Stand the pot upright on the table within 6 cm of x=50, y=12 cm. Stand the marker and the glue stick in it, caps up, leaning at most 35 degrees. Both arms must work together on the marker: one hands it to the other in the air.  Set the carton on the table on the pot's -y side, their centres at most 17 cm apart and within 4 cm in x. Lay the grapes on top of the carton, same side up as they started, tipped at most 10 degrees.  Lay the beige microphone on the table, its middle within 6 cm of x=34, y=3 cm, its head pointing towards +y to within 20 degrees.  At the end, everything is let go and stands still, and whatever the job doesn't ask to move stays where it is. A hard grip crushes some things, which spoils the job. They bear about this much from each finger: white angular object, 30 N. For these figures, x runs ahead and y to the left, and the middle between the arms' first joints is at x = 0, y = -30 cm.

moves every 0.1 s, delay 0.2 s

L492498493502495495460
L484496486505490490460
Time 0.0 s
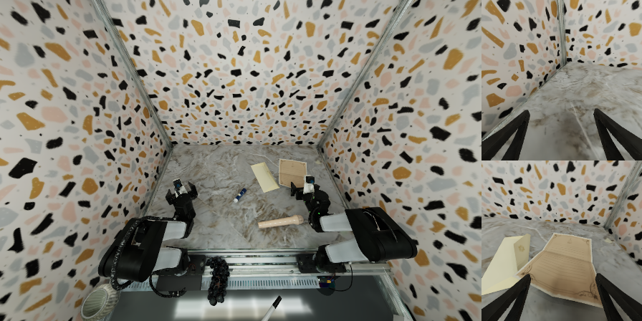C550 R584674357496524597600494506094 L420669346451519585587507549094

L476493479508485486460
L470494473509481484473
L469499470508479483482
L468503468507479483495
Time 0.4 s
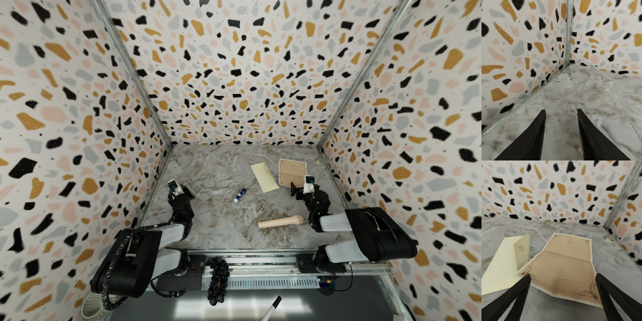C550 R584674357496524597600494506094 L416666343446518583583496555040

L469506466507479483500
L469507465507479483500
L470508464507479483500
L471508463508479484500
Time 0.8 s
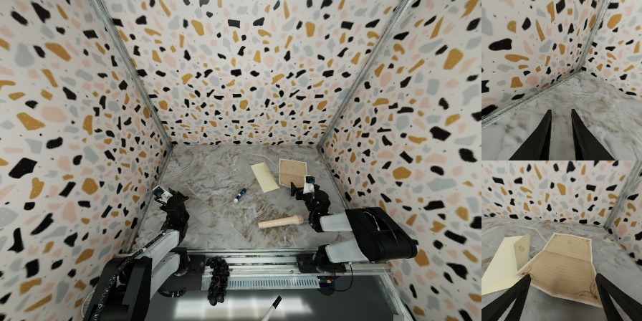C550 R584674357496524597600494506094 L408663335435519574569475568028

L472508463508479484500
L474508463508479484500
L475509463509479484500
L476506463510479485500
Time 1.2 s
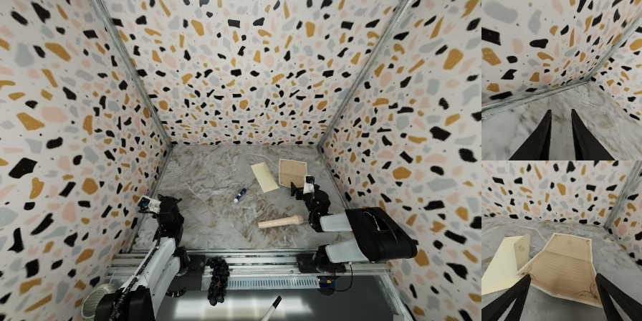C550 R584674357496524597600494506094 L399663325425522563550456575028

L477503464511479486500
L478501464512479486500
L480498465513480486500
L481497466514481486500
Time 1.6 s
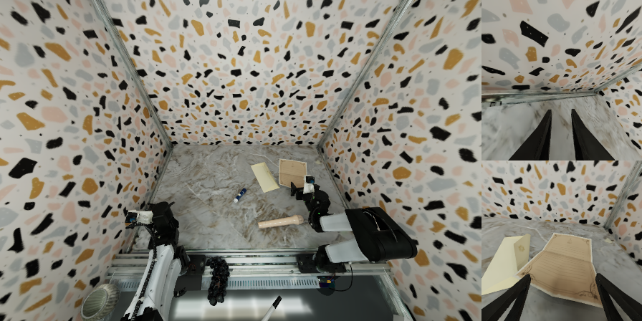C550 R584674357496524597600494506094 L392665313417527549526441577028

L484496467514482487500
L486497468514483487500
L488497469514483487500
L489496468515483487500
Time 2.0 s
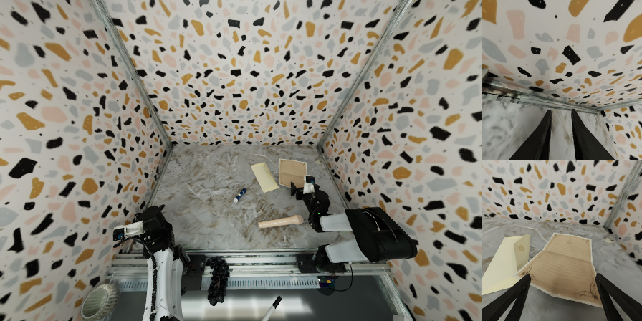C550 R584674357496524597600494506094 L385665301411532533501429570028

L490496469515483487500
L492495469515483488500
L493495470515483488500
L494494470515483489500
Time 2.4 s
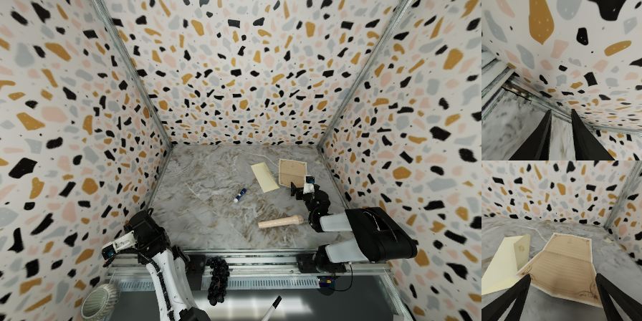C550 R584674357496525597600494506094 L380665290410540519478421557028

L495494470516483489500
L496494471516483490500
L497495473515483490500
L497495474515483489500
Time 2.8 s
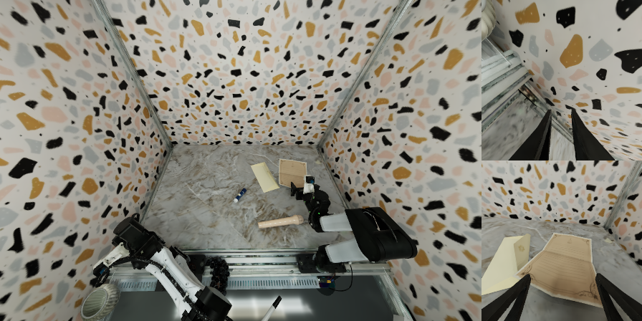C550 R584674357496525597600494506094 L378664278412547506458418538028

L497495474515483489500
L497494473516483490500
L498494474516483491500
L499494474516484492500
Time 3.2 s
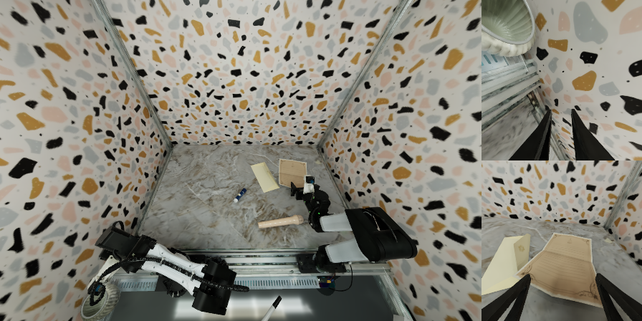C550 R584674357496525597600494506094 L376664267418557494443419515028

L498494475516484492500
L498494474516484492500
L498495474516484492500
L498495474516484493500
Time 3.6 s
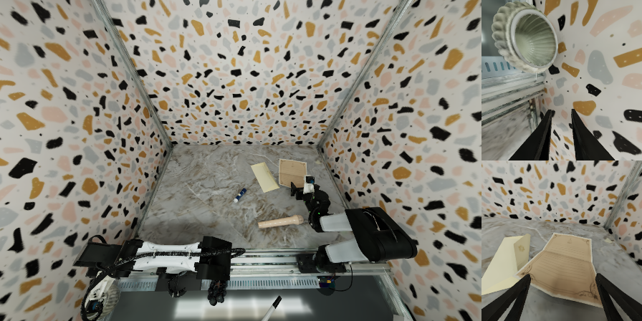C550 R584674357496525597600494506094 L376664256426566486435425490028

L498495473516483493500
L498495473516483493500
L498496472516483494500
L498497473516484495500
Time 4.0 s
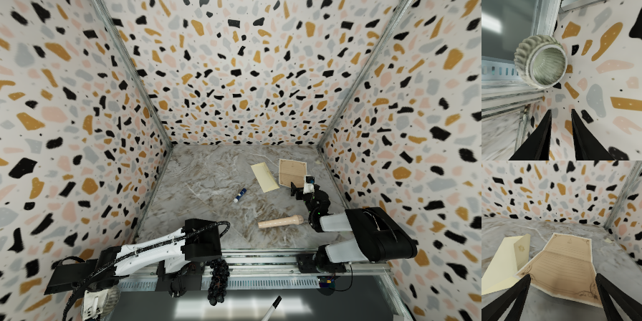C550 R584674357496525597600494506094 L375664246437575483433435464028

L499497483512489497500
L498496486510491498500
L498497487509492498500
L499498484509491497500
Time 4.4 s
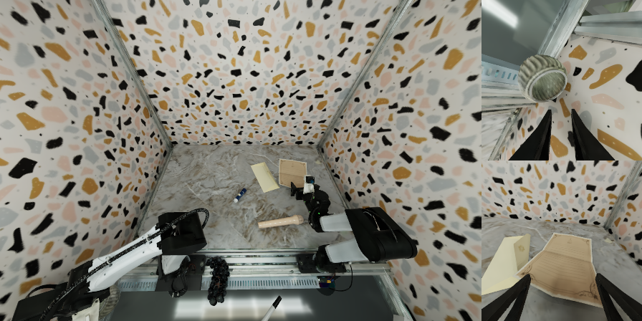C550 R584675357496525597600494506094 L375666237445582483437446444028

L499498486508491497500
L499496492506495499500
L499495494505496499500
L500496494505496499500
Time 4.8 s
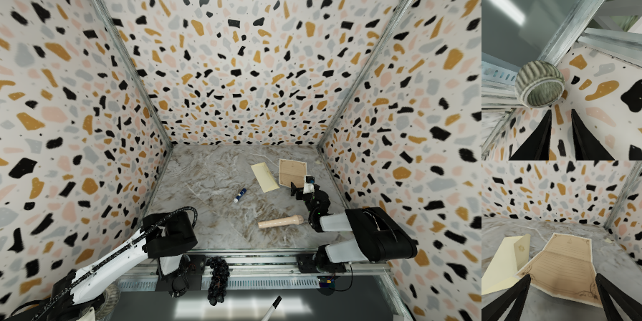C550 R584675357496525597600494506094 L374667232450585485441453435028

L499497493505495499500
L499498492505495499500
L500498492505495498500
L500496494504496499500
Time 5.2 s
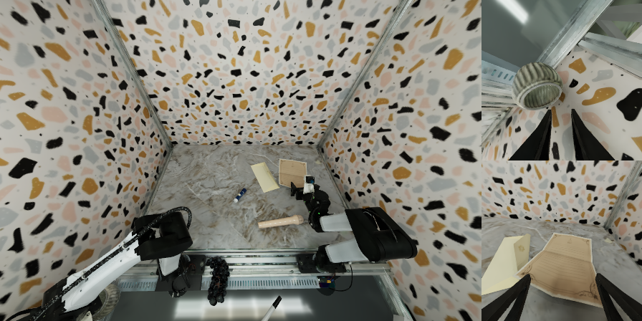C550 R584675357496525597600494506094 L374667229451586486443456430028

L500495497502497499500
L500495500
L500495500
L500495500
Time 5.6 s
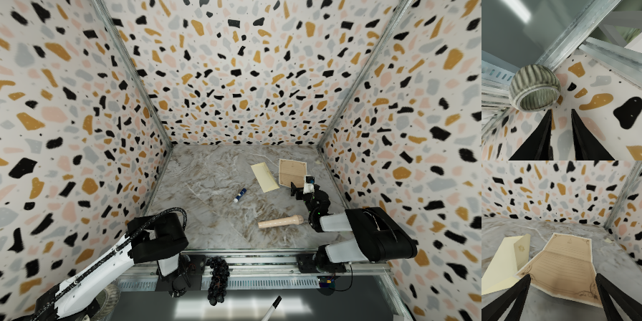C550 R584675357496525597600494506094 L374668227452587487445459427028

L500495500
L500497500
hold
hold
